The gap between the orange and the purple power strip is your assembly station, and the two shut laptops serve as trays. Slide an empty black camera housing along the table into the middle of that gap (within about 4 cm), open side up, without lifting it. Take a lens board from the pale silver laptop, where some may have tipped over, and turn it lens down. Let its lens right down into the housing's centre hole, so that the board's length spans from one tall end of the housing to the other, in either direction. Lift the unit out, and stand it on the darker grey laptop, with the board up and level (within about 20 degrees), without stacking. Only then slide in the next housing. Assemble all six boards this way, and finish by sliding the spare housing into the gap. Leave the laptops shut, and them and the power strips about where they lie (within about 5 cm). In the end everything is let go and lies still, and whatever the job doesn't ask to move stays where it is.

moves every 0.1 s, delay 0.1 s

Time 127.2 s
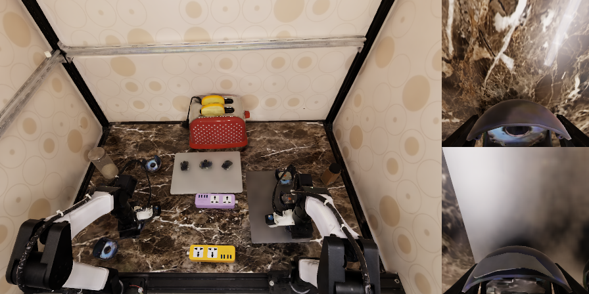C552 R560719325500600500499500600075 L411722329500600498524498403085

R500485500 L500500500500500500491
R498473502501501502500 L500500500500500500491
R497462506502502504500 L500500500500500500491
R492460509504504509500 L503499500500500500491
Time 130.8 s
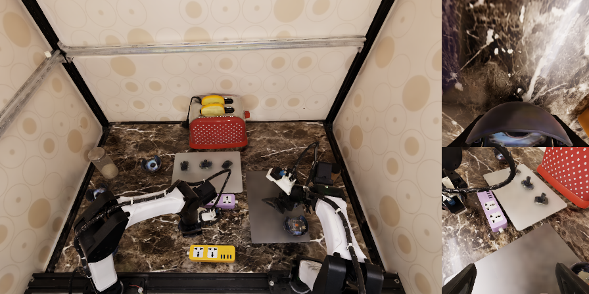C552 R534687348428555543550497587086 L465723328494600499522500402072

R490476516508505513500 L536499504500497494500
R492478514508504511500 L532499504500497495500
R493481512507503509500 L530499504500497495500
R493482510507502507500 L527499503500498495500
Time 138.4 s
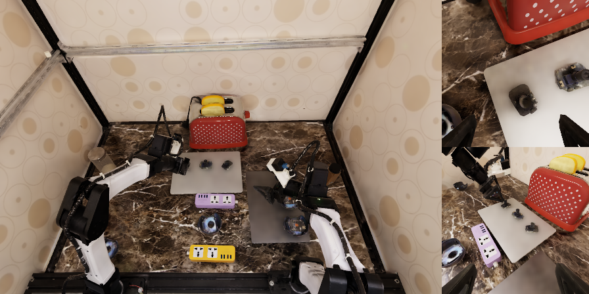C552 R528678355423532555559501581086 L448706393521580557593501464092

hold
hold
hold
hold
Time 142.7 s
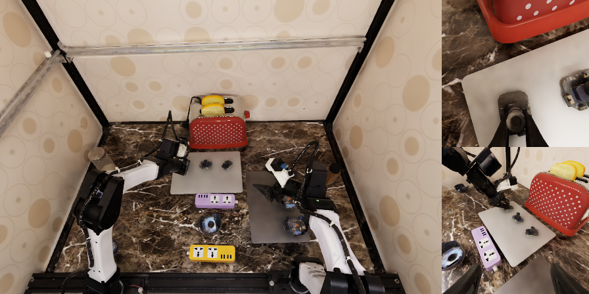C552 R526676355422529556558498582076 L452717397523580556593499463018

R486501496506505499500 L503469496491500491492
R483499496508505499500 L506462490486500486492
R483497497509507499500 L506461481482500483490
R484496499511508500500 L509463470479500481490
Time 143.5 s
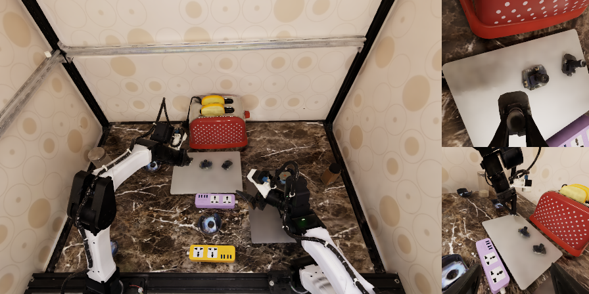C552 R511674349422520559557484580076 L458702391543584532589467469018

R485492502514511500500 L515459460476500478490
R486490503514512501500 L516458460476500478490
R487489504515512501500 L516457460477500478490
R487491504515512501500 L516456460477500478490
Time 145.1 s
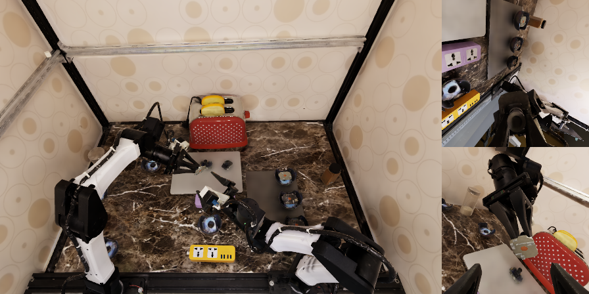C552 R480670347430494571564451559076 L474670361589543484546414523018

R495486514504504503500 L502486489498502494490
R497490513503504502500 L502487490499502495490
R498493511502504502500 L502488490499502496490
R499494509502504502500 L501490491499501497490
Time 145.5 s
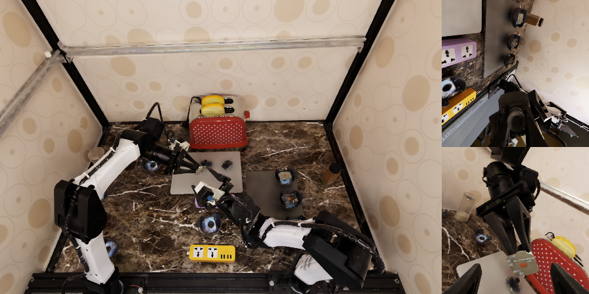C552 R476666350431490571566450557076 L474668360590540483543413525018

R500494510502504502500 L501493492
R499494510502504502500 L500497495
R499493511502504501500
R501494510501504501500 L500503500
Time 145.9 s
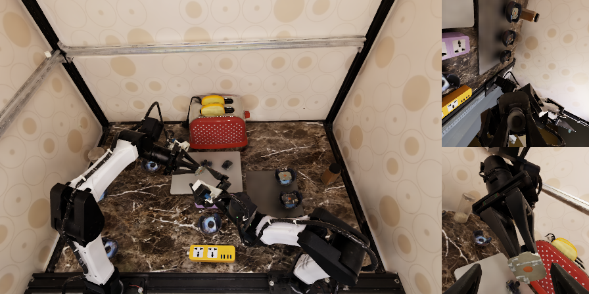C552 R475666352431490571566450557076 L475665357591538482541412525018

R503495508501503501500 L500503501
R504499506501503501500 L500503501
R503501505500503500500 L500502501
R503500504500503500500 L500502501
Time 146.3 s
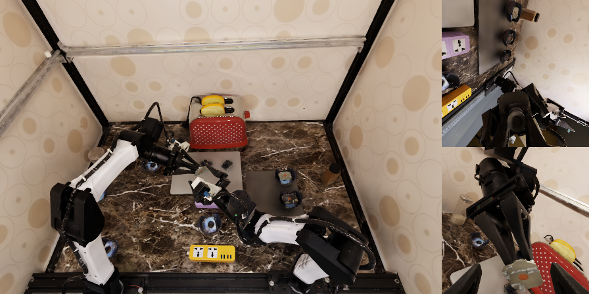C552 R474664353431488572567451556076 L475665357591537482541412525018

R503499504501503500500 L500502501
R503499503 L500502501
R503499503 L500502501
R503498503 L500502501
R502498502 L500502501
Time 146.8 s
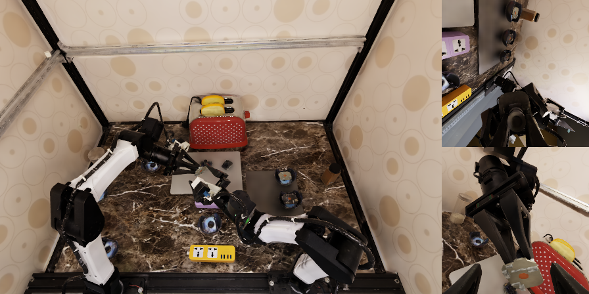C552 R474665354432489572567450555076 L475665357591537482541412525018

R501499501
hold
hold
hold
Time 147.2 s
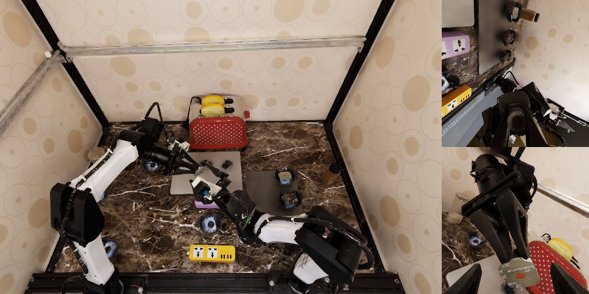C552 R475664354433488573568450554076 L475665357591537482541412525018

hold
R501501502
R502502505
R503503507
R501503506
R499501502
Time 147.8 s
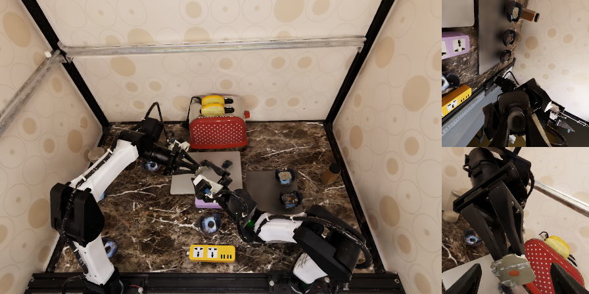C552 R477665357435488575569450552076 L475665357591537482541412525017

R497499499
R497499497
R497499497
R497499498
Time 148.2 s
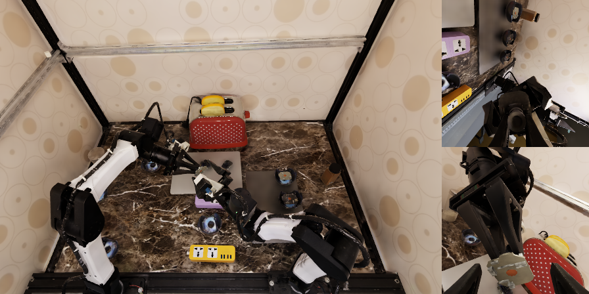C552 R477666357435488575569450552076 L475665357591538482541412525017

R497500498
R498500498
R498500499
hold
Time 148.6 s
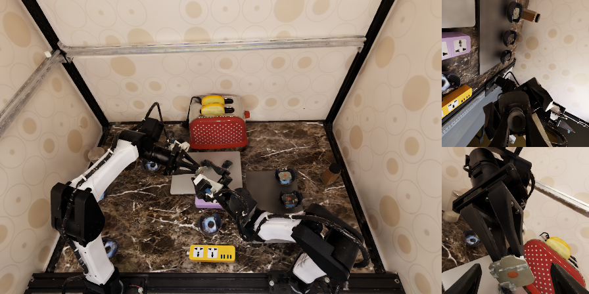C552 R476665357434488574568450553076 L475666357591538482542413525017

hold
hold
R500501500499501501491
R500501500499501500491
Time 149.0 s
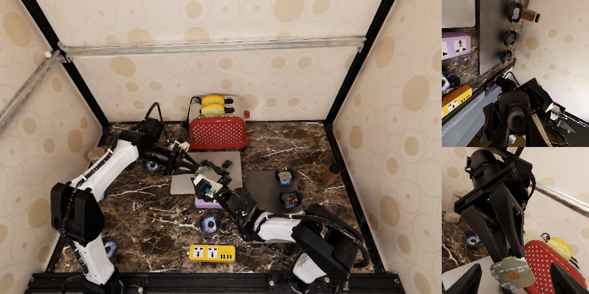C552 R476665357433488573568450554074 L475666357591538482542413525017

R500500500499501500482
R501500501500501500482
R501500501500501500482
R501501500500501500482
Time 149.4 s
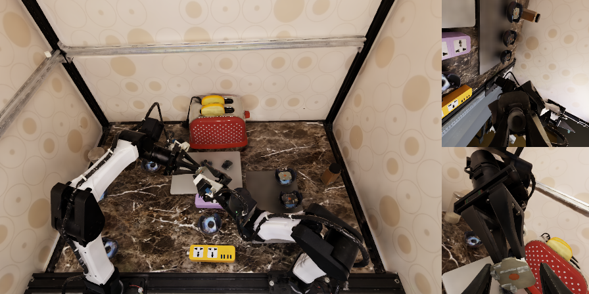C552 R476665357433488573568450554050 L475666357591538482542413525017

R501501500500501500482
R502500501500501500482
R503500502500501501482
R502499501499501501491
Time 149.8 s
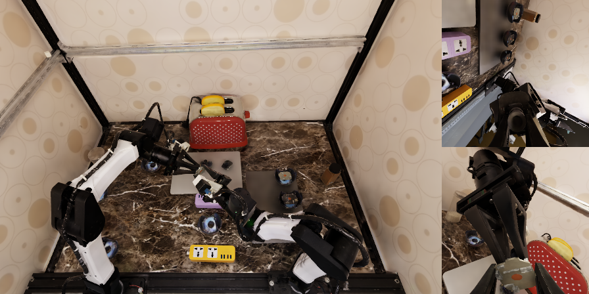C552 R475666356433488573567449554041 L475666358591538482542413526017

R502499500499501501491
R502499501499501501491
R502499501
R502499501
hold
R502499501 L499499500501501499540
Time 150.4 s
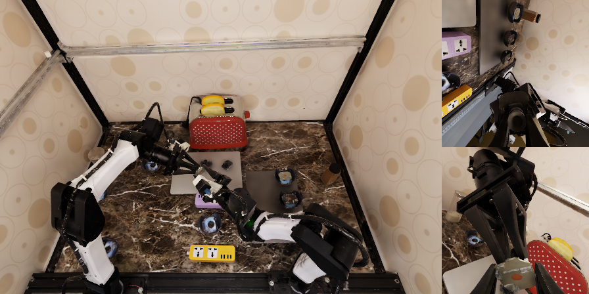C552 R475666356433488573567449554041 L475666358591538482542413526017

R502499500 L499499500501501499540
R502498500501501501482 L493497502500501500540
R500496498502499500491 L487496505498500500538
R500498495502498498491 L475495508501500501531
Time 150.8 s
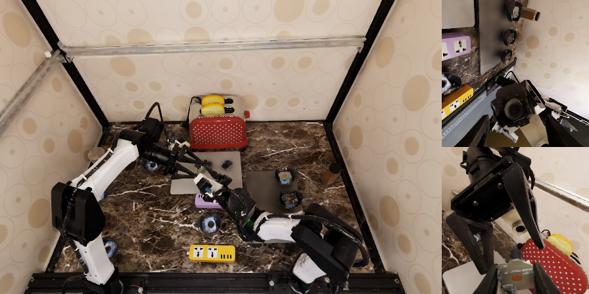C552 R476666357435489575570452554038 L474666357590538481542412523071

R501500493502497497491 L465495509503501502512
R502506490499496493490 L462501502508504505500
R502516487496495488490 L465508493513506508500
R501526484491494482490 L468516484516509511500
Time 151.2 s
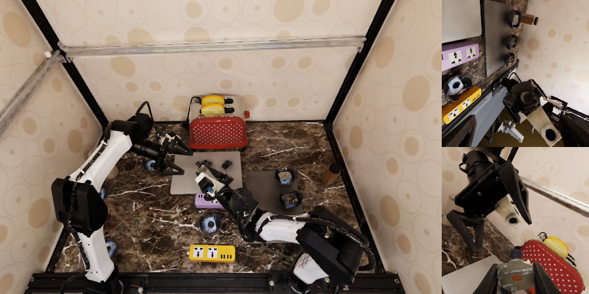C552 R478663357435486575571453552038 L466664362590540483542411518092

R498534483488492476490 L470519481519510513500
R496541482485491472490 L469518481522510513500
R494545483483490470490 L468515481525509514500
R493543483482489470490 L468513482526510514500
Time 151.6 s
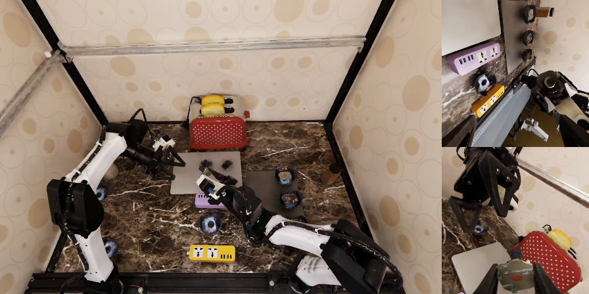C552 R480666353433503574562448559038 L457671357583553482553415496092

R494542481482489470490 L468514485526510514500
R496543479482488470490 L467516486525512514500
R498543477482488470490 L466519486523513514500
R498542474482487470490 L464519485522515515500
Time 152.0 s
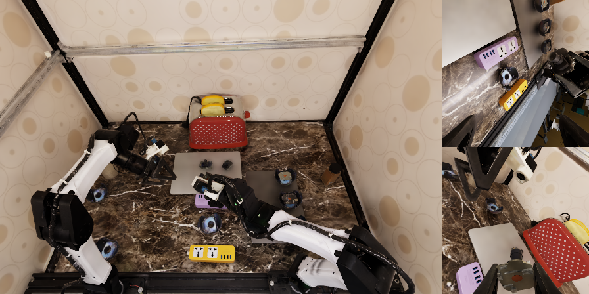C552 R480672351433526569549445568038 L450674352576564485559424474092

R499540473482487471490 L464519484521516516500
R499541473481487471490 L464518483521517516500
R500544473480487470490 L464518482521517516500
R502545472480488470490 L464518481520517516500
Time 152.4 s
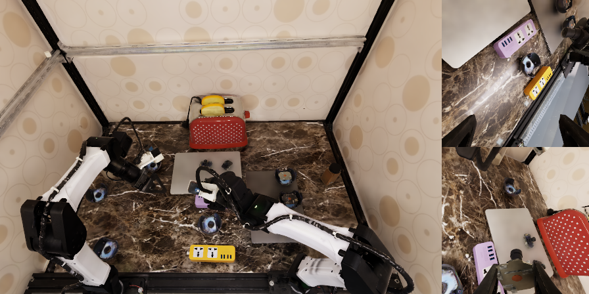C552 R479678348438552559530447579038 L439681346563577488561441448092

R503543471480488471490 L463517482520517516500
R505541470480488472490 L463517482518518517500
R506539470480488472490 L463518482516519517500
R507537470480487472490 L463518480513521517500
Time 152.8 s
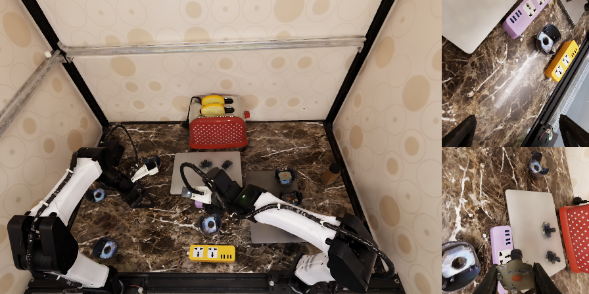C552 R479686344450574546514455588038 L430687339550586491556460428092

R507536469479487472490 L463518478512521517500
R509535468479488472490 L462518477511522518500
R510535467478488472490 L462517477511522518500
R512534466478488472490 L462516477510522518500
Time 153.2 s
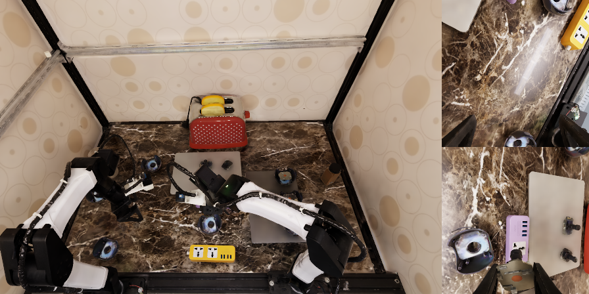C552 R479692340466589532500466594038 L421692332535593491542475413092

R513533466478488472490 L462517477509521518500
R514531466478489473490 L463516476507522517500
R514528466479489474490 L464516476505522517500
R515523469481491478490 L464515475503523517500
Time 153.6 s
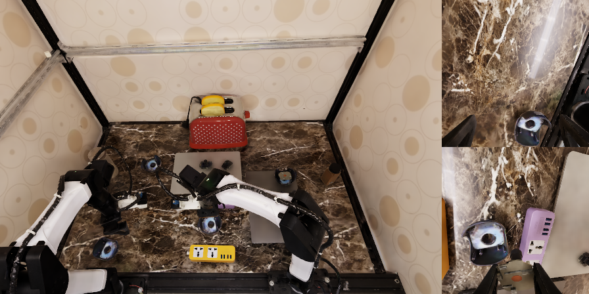C552 R479699337485597517489481598038 L411697324520598492523487404092

R515519471483492482490 L465515474501523517500
R514514475486493487490 L466514474500522517500
R512510477488494490490 L469512476500520516500
R510509479489494492490 L473509481500516513500
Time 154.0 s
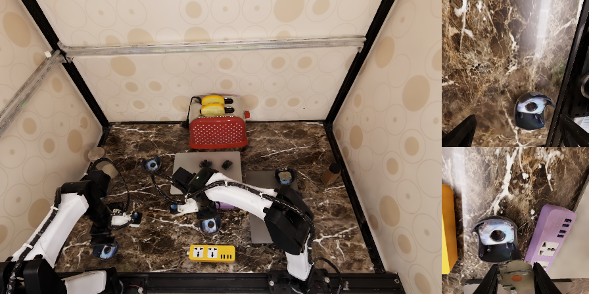C552 R480702334495599510484489598038 L403702316504599490501490401092

R508509481490494493490 L477508484500513512500
R507509481490494494490 L480507486500510510500
R506509482491495494490 L483507487499508509500
R506508484492496495490 L484505488500506508500
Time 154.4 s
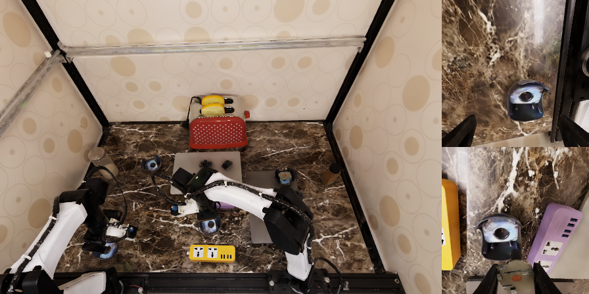C552 R481703333497600507482493598038 L397704312494599490485489402092

R505505488494497496490 L486504490500505507500
R504501493497498498490 L489503491500502506500
R502500497 L490503491500502506500
L489505490499502506500
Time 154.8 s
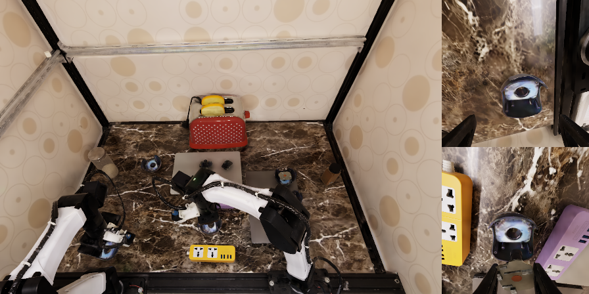C552 R482705329501600501479499598038 L395705310489599490478488403092

L489505489500502506500
L491503491500500505500
L493502494500499504500
L494501495500498503500
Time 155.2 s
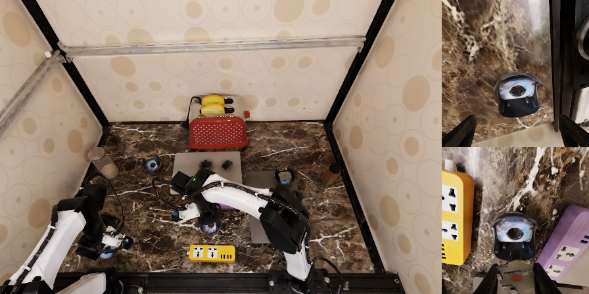C552 R482705329501600501479500598038 L393706308485598490474487404092

L495502495500497503500
L495502495500496503500
L495502495500496503500
L496501496500496502500
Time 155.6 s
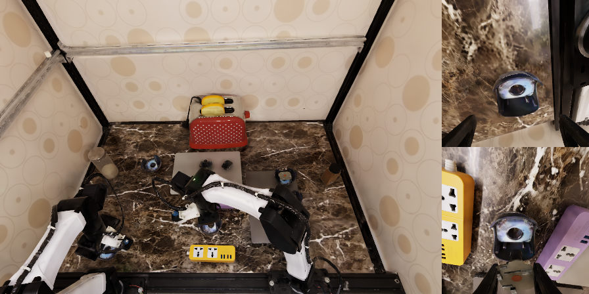C552 R482705329501600501479500598038 L393706308484598490473486405092

L497500497501497501500
L499500499
hold
hold
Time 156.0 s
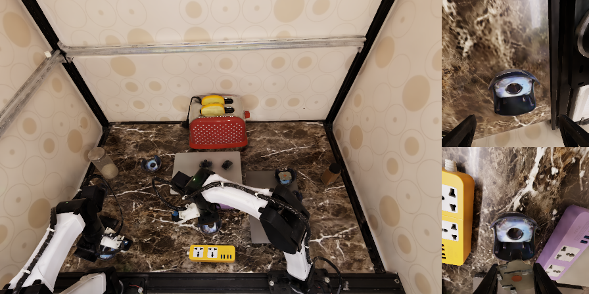C552 R482705329501600501479500598038 L392706307483598491476487404092

hold
R497506499500502500490
R495510498500504500490
R494514497500505501490
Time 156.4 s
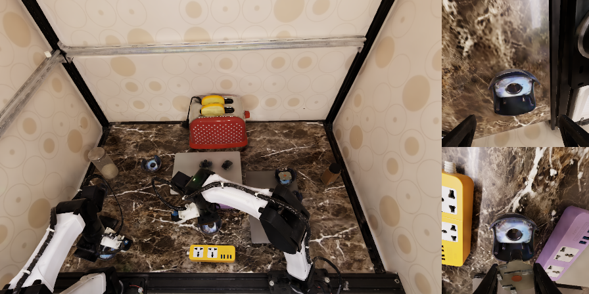C552 R481705329500600501479499598038 L392706307483598491477487404092

R495517496499505500490
R498517496498504499490
R498515498498503499490
R500515498499503499490
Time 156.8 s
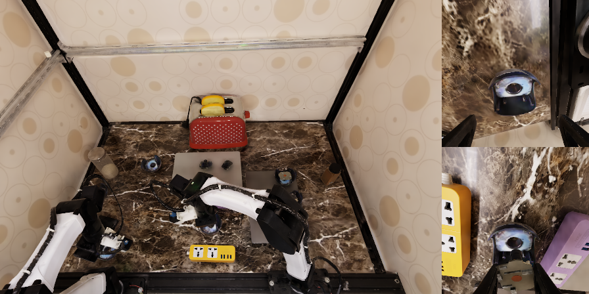C552 R480707329499600502482498598038 L392706307483598491477487404092

R501516497
R502514497
R501511498
R501510499
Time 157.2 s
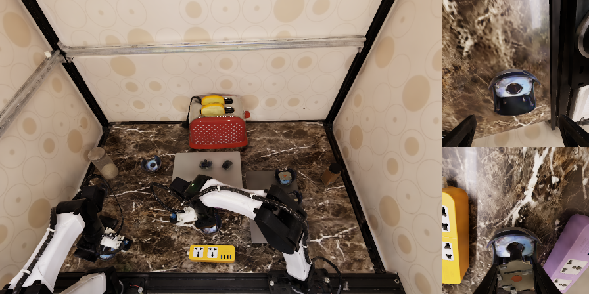C552 R479710328499600502483498599038 L392706307483598491477487404092

R502510498
R503510498
R503509498
R503508498
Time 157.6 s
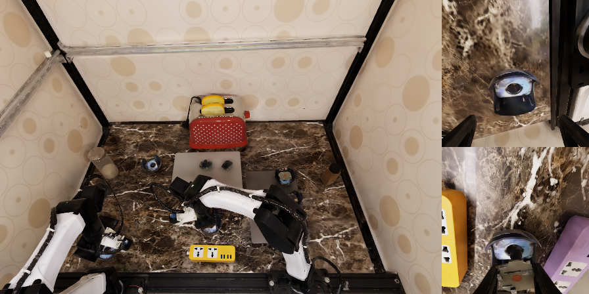C552 R479710328498600502483497599038 L392706307483598491477487404092

R503507498
R504507497
R503506498
R502504498
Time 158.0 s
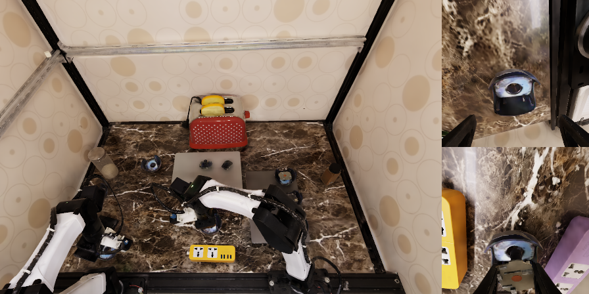C552 R479711328499600502484498599038 L392706307483598491477487404092

hold
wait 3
R501501500
R501503500
R501504500
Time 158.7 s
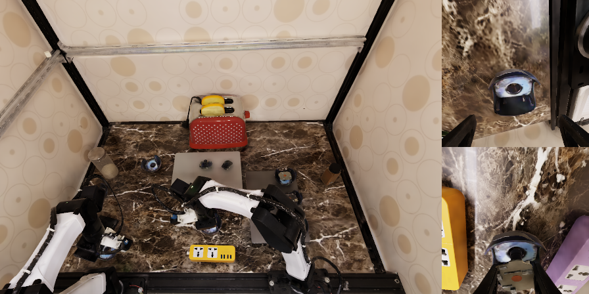C552 R480712328500600501484499599038 L392706307483598491477487404092

R500504500
R499505501
R499507501
R499508501
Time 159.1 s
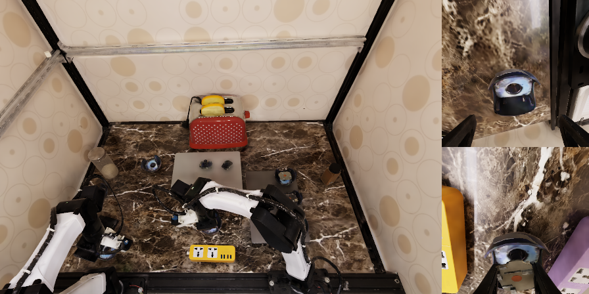C552 R480714328500600501484499599038 L392706307483598491477487404092

R499509501
R499507501
R498506501
R499504501
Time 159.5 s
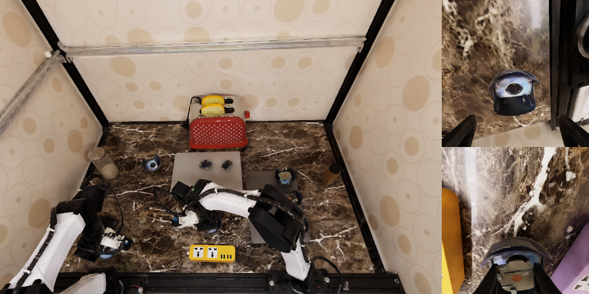C552 R480717328501600501484499599038 L392706307483598491477487404092

R499502501
hold
hold
hold
R499500501499499501540
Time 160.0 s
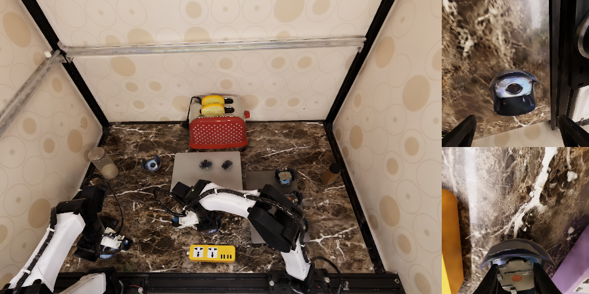C552 R480717328501600501484499599038 L392706307483598491477487404092

R500499501499499500540
R500499501499500500539
R500498500500499500514
R500497500500499500507
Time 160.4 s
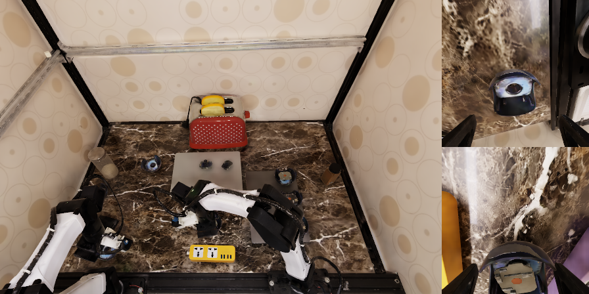C552 R480717328500600501484499599086 L392706307483598491477487404092

R500497501
R502501502499499501500
R504505502499497501500
R504505501
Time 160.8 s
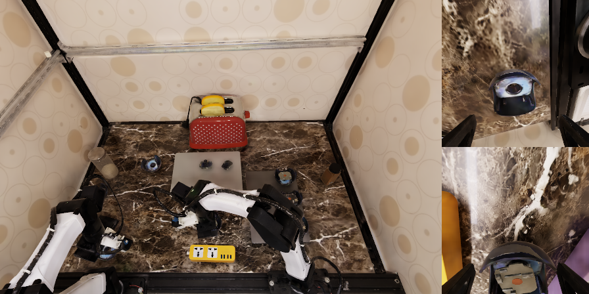C552 R480718327500600500484500599089 L392706307483598491477487404092

R504506501
R502505502
R503506503
R504506503
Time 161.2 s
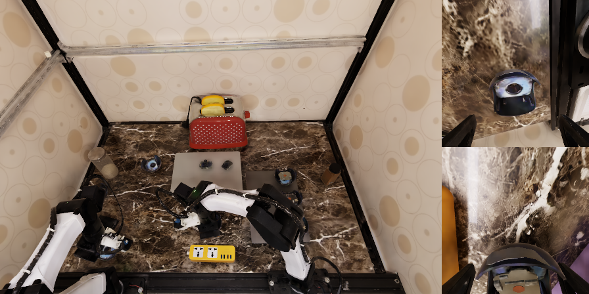C552 R481720327500600499482501598089 L392706307483598491477487404092

R504506503
R502504502
R500501502
R499499502
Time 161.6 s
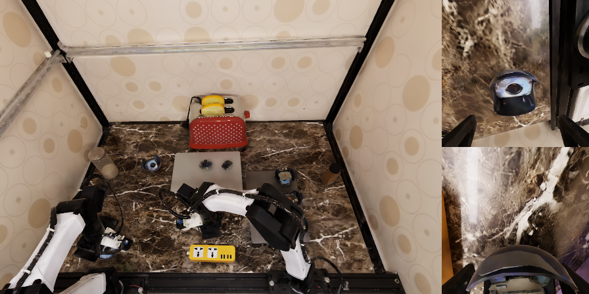C552 R483722328500600499482501598089 L392706307483598491477487404092

R499499502
R500499502
R500498502
hold
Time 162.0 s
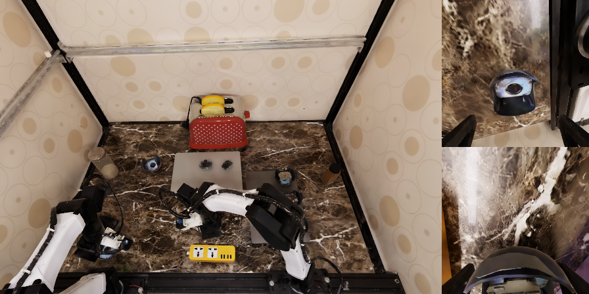C552 R482723328499600500482500598089 L392706307483598491477487404092

hold
hold
hold
R500499500500500500491 L499504500501500500494
R500499500500500500491 L498508500502500501494
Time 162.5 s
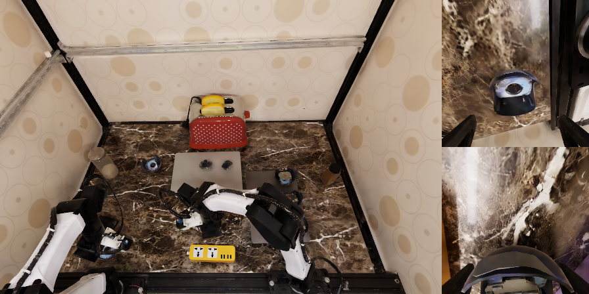C552 R483723328499600500481500598088 L392706307483598491477487404091

R500499500500500500482 L497516500504499501500
R500499500500500500482 L495521502507499502500
R500500500500500500482 L493525504509499502500
R500500500500500500482 L492527507510499503500
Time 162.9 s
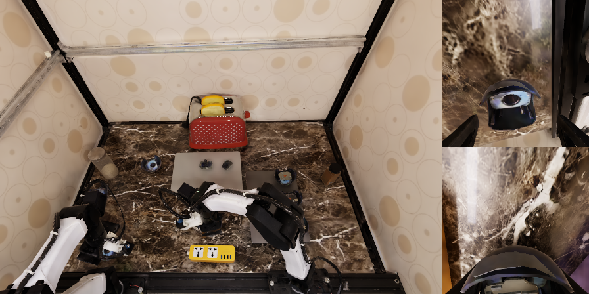C552 R483723328499600500481500598072 L392711306483598491477487404087

R500494500500500500491 L492524509510500503500
R500488500500501500491 L493520511510500503500
R503474503500501500491 L493513512509500503500
R504460507500502501490 L494509510507500503500
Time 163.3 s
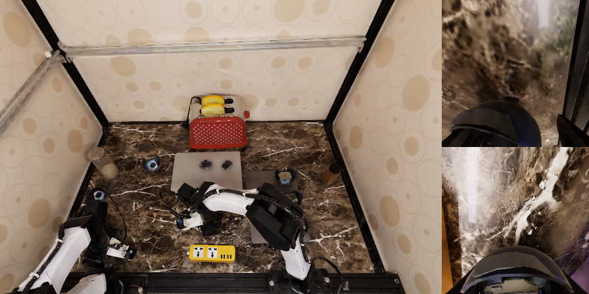C552 R483722328501600499481501598072 L391721305483598497478494403087

R511455516501503502490 L494504507505500503500
R520457522501503502490 L495501505504500502500
R524467520501503500490 L495499504503500502500
R528478521 L495499503
